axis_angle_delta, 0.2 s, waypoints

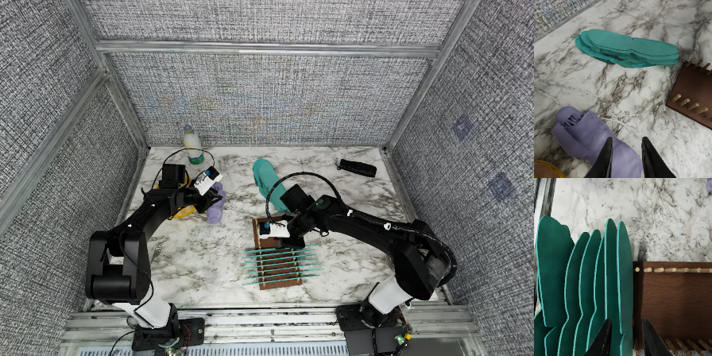R 220 -37 100, -3 49 -87, 100 5 -1, 29. L 396 164 136, 42 -66 -62, -84 -55 1, 25. Camera -123 50 896, 61 -7 -79, -8 -100 3

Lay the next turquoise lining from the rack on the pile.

right position: 0.0 0.0 -0.2; rotation: 0.51 0.68 0.53 0.2; gripper: 2.9
left position: 0.0 0.0 0.0; rotation: -0.76 -0.13 -0.64 0.1; gripper: 2.6
